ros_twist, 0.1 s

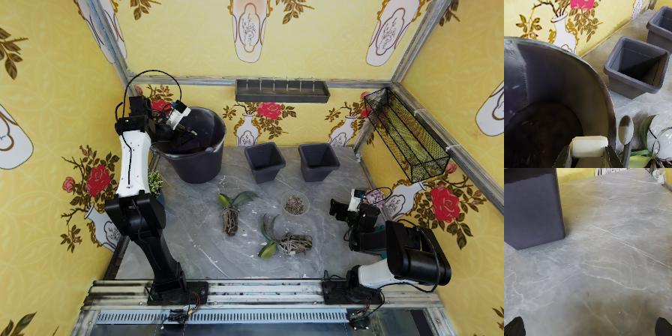R 332 -353 64, 91 -4 -41, -11 -98 -15, 93. L 461 282 340, 57 -61 -55, -72 -70 2, 24. Camera -141 67 857, 65 -2 -76, -1 -100 2

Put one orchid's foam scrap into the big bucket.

right_twist: {linear: {x: 0.000, y: 0.000, z: 0.000}, angular: {x: 0.00, y: 0.00, z: 0.00}}
right_gripper: {position: 0.093}
left_twist: {linear: {x: 0.039, y: 0.013, z: -0.008}, angular: {x: -0.02, y: 0.01, z: 0.06}}
left_gripper: {position: 0.023}
